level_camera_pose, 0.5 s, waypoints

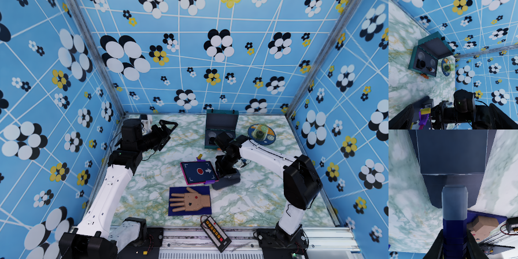R 122 796 375, -27 96 -10, 31 -1 -95, 25. L -97 565 456, 66 32 68, 42 -91 2, 91. Camera 883, 0 77 64, 100 0 0
R530699344473596490531499405025 L476641364566532568542409502091

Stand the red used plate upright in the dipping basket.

R531699344473596490531499405000 L477632365567522571541409490092
